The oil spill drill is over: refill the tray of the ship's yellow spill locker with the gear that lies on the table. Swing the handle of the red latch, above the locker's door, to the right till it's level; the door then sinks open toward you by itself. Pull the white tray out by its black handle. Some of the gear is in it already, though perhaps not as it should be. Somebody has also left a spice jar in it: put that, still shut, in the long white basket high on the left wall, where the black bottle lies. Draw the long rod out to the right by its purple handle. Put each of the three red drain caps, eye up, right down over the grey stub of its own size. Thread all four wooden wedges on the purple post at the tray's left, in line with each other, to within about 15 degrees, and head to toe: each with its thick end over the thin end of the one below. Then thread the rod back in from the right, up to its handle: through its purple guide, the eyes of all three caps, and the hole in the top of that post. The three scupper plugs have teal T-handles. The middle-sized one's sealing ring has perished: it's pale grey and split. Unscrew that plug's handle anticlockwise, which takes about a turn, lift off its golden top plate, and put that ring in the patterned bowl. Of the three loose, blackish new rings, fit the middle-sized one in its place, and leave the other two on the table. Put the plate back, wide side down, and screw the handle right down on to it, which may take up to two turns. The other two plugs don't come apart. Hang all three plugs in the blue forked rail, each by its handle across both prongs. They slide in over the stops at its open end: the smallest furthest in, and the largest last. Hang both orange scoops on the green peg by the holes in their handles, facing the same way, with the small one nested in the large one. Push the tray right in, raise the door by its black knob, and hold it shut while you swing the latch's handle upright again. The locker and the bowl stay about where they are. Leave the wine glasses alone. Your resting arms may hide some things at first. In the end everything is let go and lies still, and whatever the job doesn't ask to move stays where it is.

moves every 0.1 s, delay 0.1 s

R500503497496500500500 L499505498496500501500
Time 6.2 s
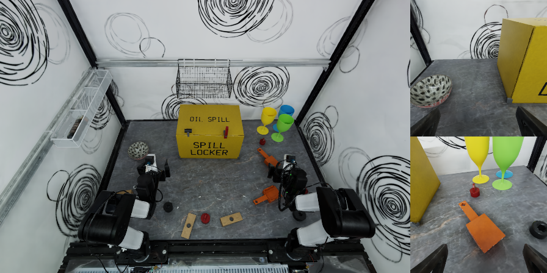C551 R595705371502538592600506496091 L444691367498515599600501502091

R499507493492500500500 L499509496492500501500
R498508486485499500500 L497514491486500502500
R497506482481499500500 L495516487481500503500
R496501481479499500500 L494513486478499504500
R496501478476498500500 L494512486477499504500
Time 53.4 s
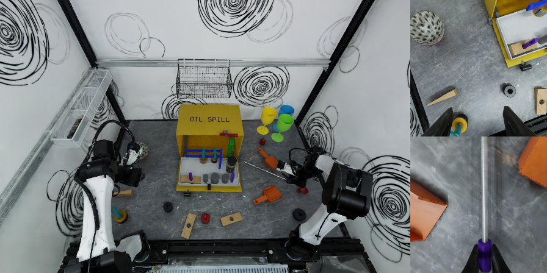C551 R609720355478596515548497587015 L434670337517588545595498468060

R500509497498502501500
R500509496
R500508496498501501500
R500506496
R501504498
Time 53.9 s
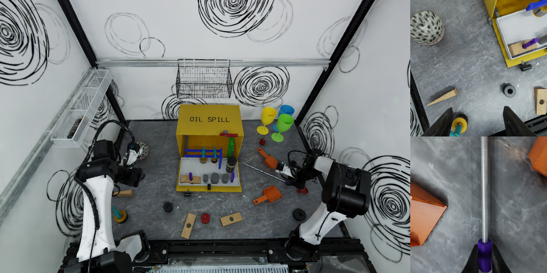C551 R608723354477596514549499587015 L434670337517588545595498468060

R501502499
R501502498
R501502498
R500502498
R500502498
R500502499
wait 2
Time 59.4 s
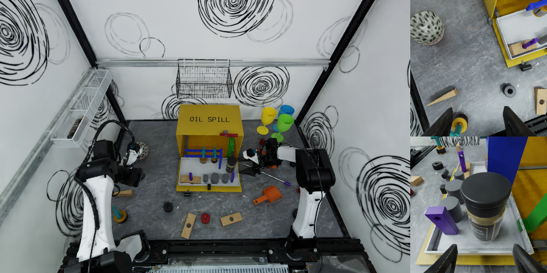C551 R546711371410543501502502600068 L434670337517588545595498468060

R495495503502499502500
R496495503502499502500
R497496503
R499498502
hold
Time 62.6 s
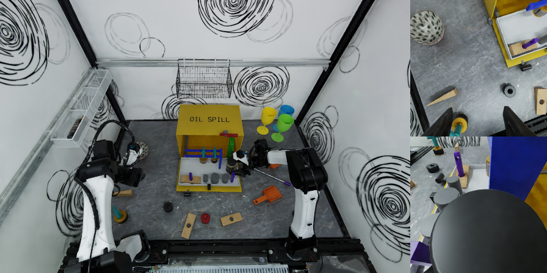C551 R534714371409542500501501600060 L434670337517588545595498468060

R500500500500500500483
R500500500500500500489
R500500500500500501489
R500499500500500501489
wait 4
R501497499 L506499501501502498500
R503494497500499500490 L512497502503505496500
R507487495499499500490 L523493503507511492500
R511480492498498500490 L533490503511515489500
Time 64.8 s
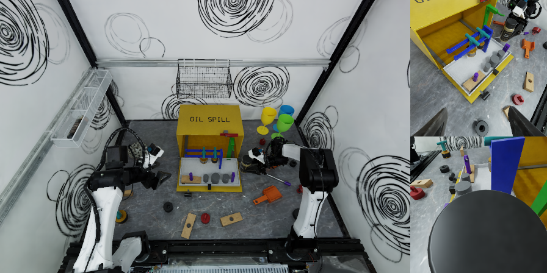C551 R551706367409542498501506600046 L463663338565559549567487426072

R485453480504498500490 L530483503513515488500
R481457481504499500490 L530484502512514489500
R474459481502498501490 L530485501511514489505
R469464483501498501490 L529484501511514489505
R467466483 L529483500511514488500
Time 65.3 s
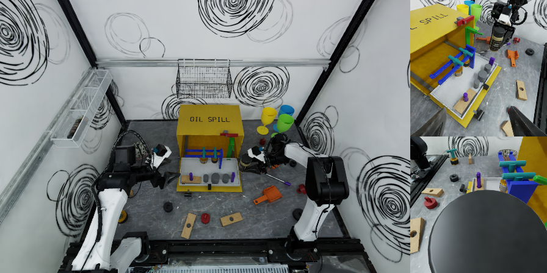C551 R546693361410543497497502600046 L473660339578545544552491415075

R465466482501498501490 L527485500510514489500
R465464483 L525487499509513490500
R465465485502499501490 L524488499508512491500
R475472489 L519492499506510492500
R474472490502499501490 L518493500505509493500
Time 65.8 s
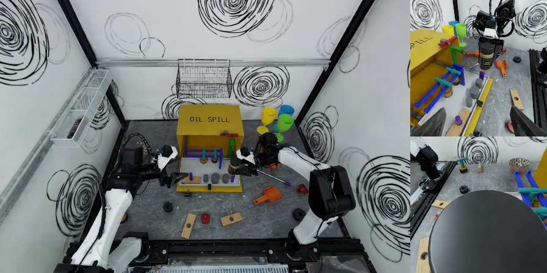C551 R531684352410543491492503600046 L482656339588532535539495408077

R472473488502499501490 L518493500505509493500
R469472486503498501490 L518494499505510493500
R466468484504497502490 L519494498505510493500
R468468487505498502490 L518494498505510493500
R476471492505499502490 L515494498504508494500
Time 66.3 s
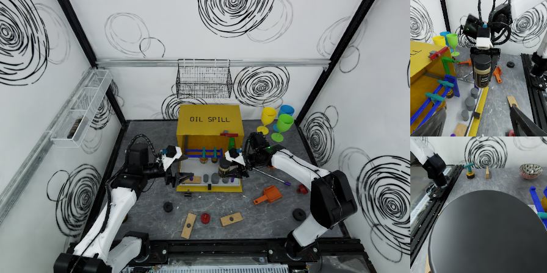C551 R519679346411543485487506599046 L488655338593524528530498404077

R478471496506499503490 L513495499504507495500
R480469499507500504490 L512496499503507496500
R479467500508499504490 L512498498502507496500
R484469501508500504490 L509499498501505497500
R486470503508500504490 L507500498500504497500
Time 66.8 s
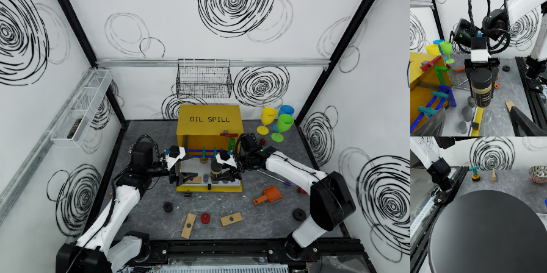C551 R511677341412544482483508598046 L492654338596519523523500403077

R488473503507500504490 L506501498500503498500
R487473502508500504490 L505502498499503499500
R487474502508499505490 L505503498499503499500
R487475502507500505490 L505503498499503499500
R488475502507499505490 L505503498499503499500
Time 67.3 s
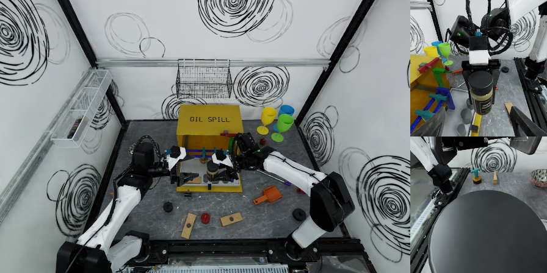C551 R508676340412544481482507598046 L493654338596518521522501402077

R488475502507499505490 L504503498499503499500
R490476503507499504490 L503503499499503499500
R492478504507500504490 L503502499
R494480505507500504490 L503502499
R495482505506500504490 L502501498
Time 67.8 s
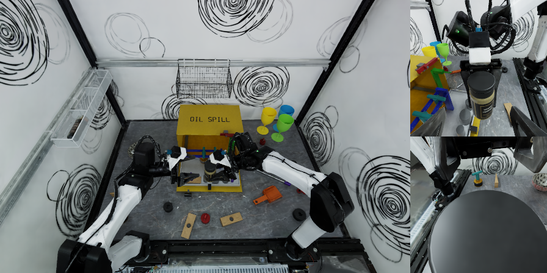C551 R505674339412544480481506598046 L493655338596517520520500402077

R495482505506500504490 L502501498
R495482505506500504490
R496483504506500504490
R498487503504500503490
R499491501503500502490
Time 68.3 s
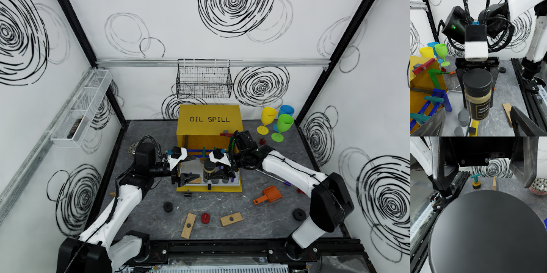C551 R504671340411543482481503598046 L494655337597517518519500402077

R500493500
R501494499
R501495499
R501496499
hold
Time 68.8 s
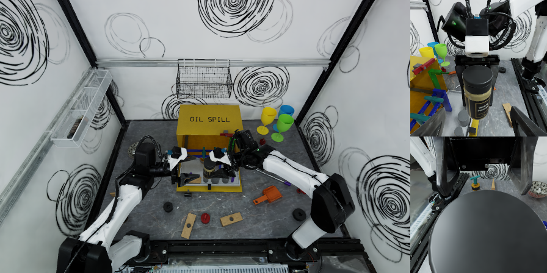C551 R504670341411542482481501598046 L494655337597517518519500402077

hold
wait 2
L503499502500498500500
L507499505501498500500
L514498508502496500500
L518498511503495500500
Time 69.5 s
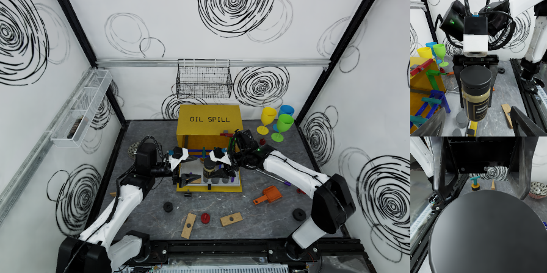C551 R504669341411542483481500598046 L496655337597516517518499402077

L513498510503494500500
L511498511503494500500
L509498511502495500500
L509499509502496500500
L508499509502496500500
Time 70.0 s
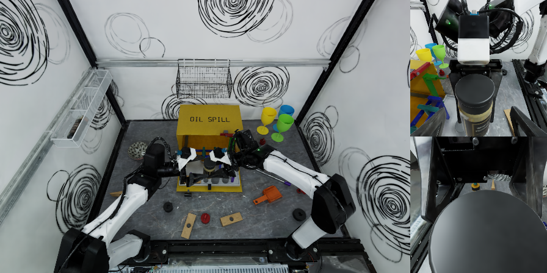C551 R504669341411542483481500598046 L502656338597517518519500402077

L507497508502496500500
L507497508502497500500
L506498508502497500500
L506497507502498500500
L506496505
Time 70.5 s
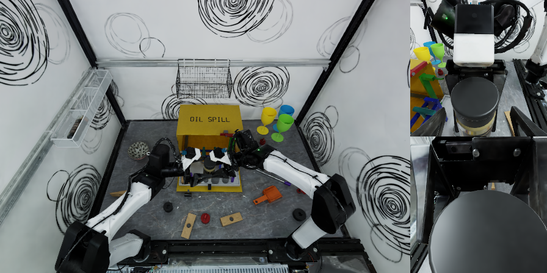C551 R504669341411542483481500598046 L505657339597518519519499402077

L504495505
L502494506502498499500
L500494506502497499500
L500494506502497500500
L499494506502497500500
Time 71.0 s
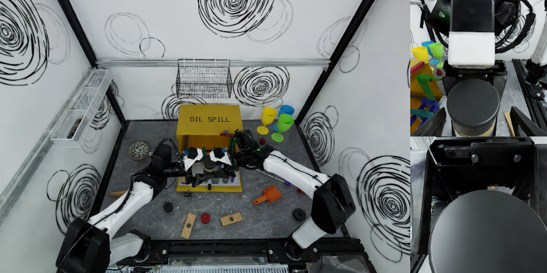C551 R504669341411542482481500598046 L507658339597518518519499402077

L499494505503498500500
L499494504
L500494504
L500493503
L500494502
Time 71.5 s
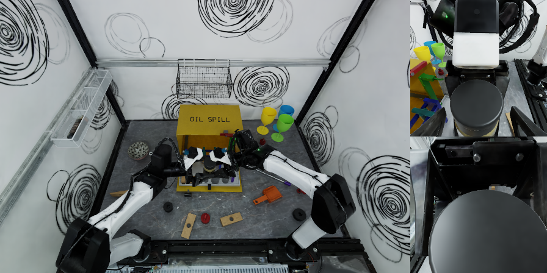C551 R504669341411542482481500598046 L507658340596518520520499402077

L500497501
hold
hold
L500500500500500500460
L500500500500500500460
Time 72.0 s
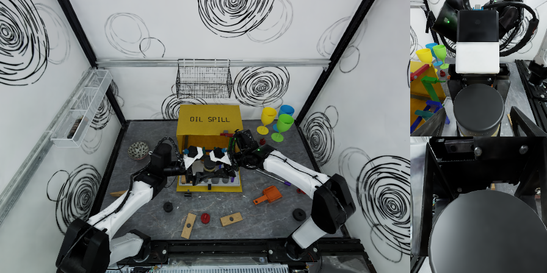C551 R504669341411542482481500598046 L507657340596517520520501402077

L500500500500500500478
L500500500500500500490
L500500500500500500490
L500500500500500500490
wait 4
R500500500500500500515 L492498503499496500490
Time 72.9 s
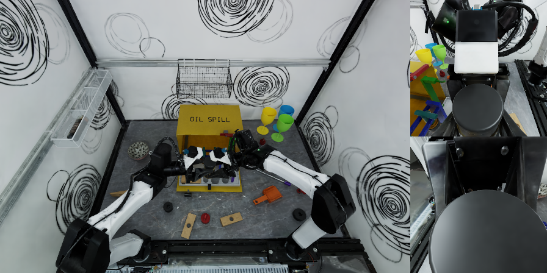C551 R504669341411542483481500598046 L507657340596517520520501402045

R500501500500500500515 L485497506498493501490
R505500499499500499512 L473492511498487502490
R510500498 L464485513499484502490
R512500496498499498500 L464482513501483502490
R521497496497499498500 L463479516502482501490
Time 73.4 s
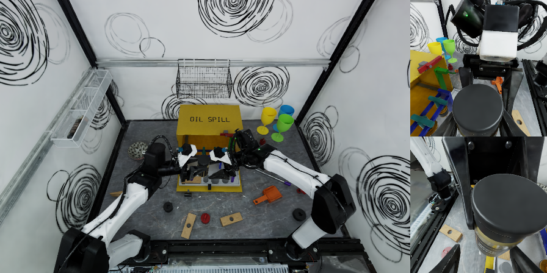C551 R505669341411542483481500598060 L499656343593521531532498405045

R528495498496500497500 L464479514502483501490
R532494498496501497500 L464480513502484501490
R532497498496505496500 L464477513502484501490
R531501497495509494500 L464475513503484500490
R530504498495512493500 L465475512503484500490
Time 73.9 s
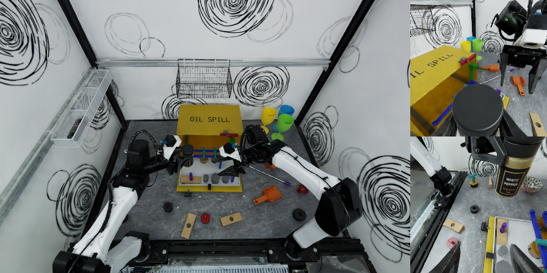C551 R515665343411544486485501599060 L484649351582522553554501416045

R532512497493514491500 L464475512504483500490
R535519497490517489500 L464474512504483500490
R535522496488518488500 L464474513504483500490
R536522496488518487500 L463473513503483499490
R536521496488518487500 L463472513503483499490
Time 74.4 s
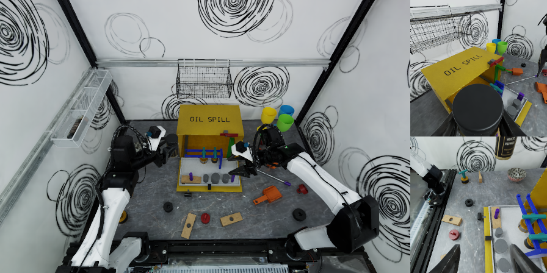C551 R525662343412548499500503600060 L471642357569521570571505429045

R536523496488518487500 L463473512503483499490
R536524495488518487500 L463474513503483499490
R537524494488519488500 L463476514503482498490
R536523494488518488500 L463478515502482498490
R537523494488519488500 L462478516503482498490
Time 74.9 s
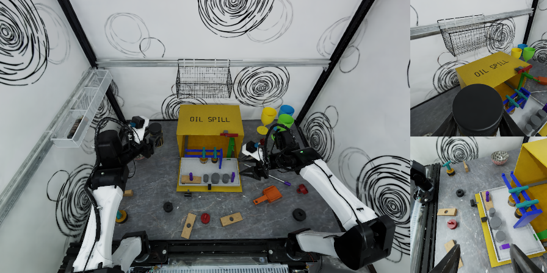C551 R538663342420557515524508597060 L454632363548518586586508450045

R537523494488519488500 L460476516503481498490
R537523494488518488500 L461476515504481498490
R537522494488518489500 L460474514504481498490
R538522494488519489500 L459473514505481498490
R536521494489518489500 L460474514505481498490
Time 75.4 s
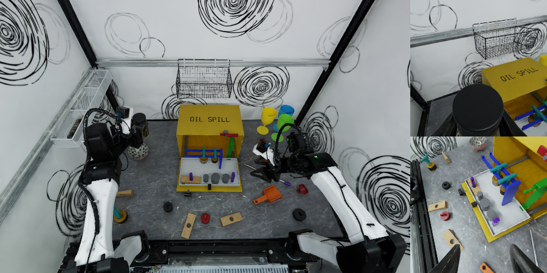C551 R551664342430566528545510589060 L439625369527517595595508471045

R537521493489518489500 L460475514505481498490
R537521493488519489500 L459474514505480498490
R536521494489518489500 L460473513506481499490
R537519494489519489500 L458472512506480499490
R538517494490519489500 L457473512507480498490
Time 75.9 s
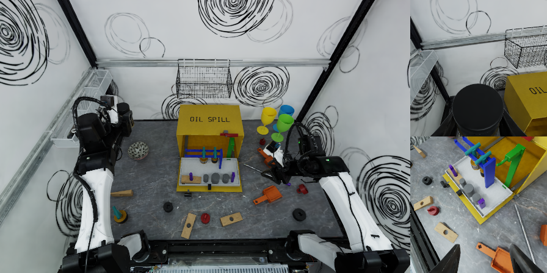C551 R563666342444574537564509577060 L424619376505515599599508494045

R537515494490518490500 L459473511507481498490
R536513495491518491500 L458474511507480498490
R535511496492517491500 L457472511508479499490
R531509496493516491500 L460472510508481499490
R530508496494515492500 L458472510509480499490
